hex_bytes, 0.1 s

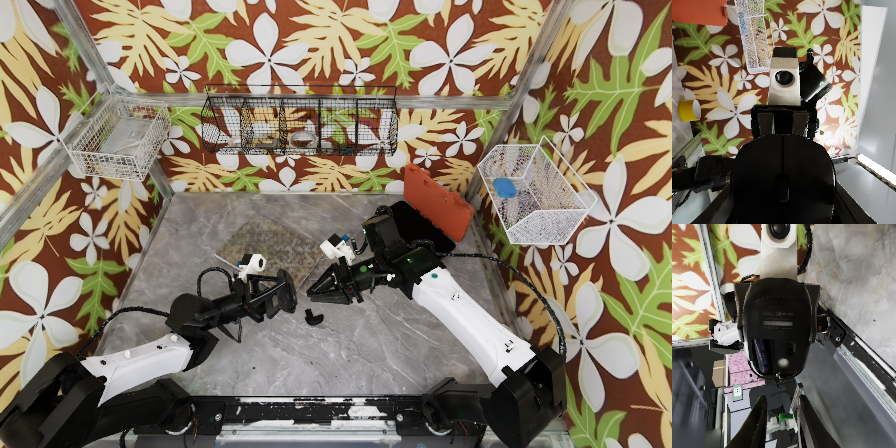R -39 595 298, -93 29 -24, 28 96 8, 22. L -103 607 317, 94 -26 24, -26 -97 -5, 57. Camera 882, 1 78 63, 100 -1 0

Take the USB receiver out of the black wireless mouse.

7F181B81D7FF8117FCC17800800800800800800AE1
